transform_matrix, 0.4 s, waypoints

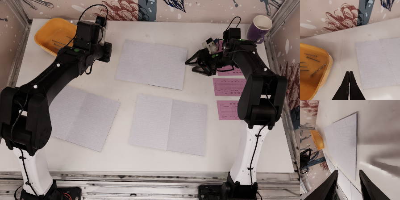R 495 -212 53, 17 72 -67, -17 -65 -74, 45. L 539 138 116, 67 -20 -72, -29 -96 0, 0. Camera -1 -3 854, 39 -4 -92, -2 -100 3
right matrix: 0.970 -0.172 0.171 0.495 -0.242 -0.647 0.723 -0.212 -0.013 -0.743 -0.669 0.053; gripper: 0.045
left matrix: 0.689 -0.288 0.666 0.539 -0.207 -0.958 -0.200 0.138 0.695 0.000 -0.719 0.116; gripper: 0.000

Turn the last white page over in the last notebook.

right matrix: 0.968 -0.182 0.173 0.496 -0.251 -0.650 0.717 -0.201 -0.018 -0.737 -0.675 0.034; gripper: 0.046
